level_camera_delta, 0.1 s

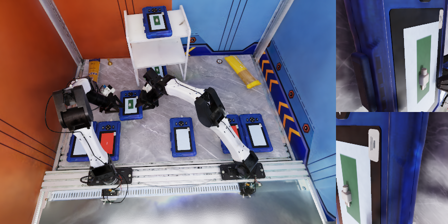R -146 857 522, -65 74 -16, 75 66 1, 41. L -251 847 508, 69 72 4, 71 -69 15, 42. Camera 912, 0 87 50, 100 0 0

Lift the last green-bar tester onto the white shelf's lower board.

R490480495501497507499 L508492497499500496499
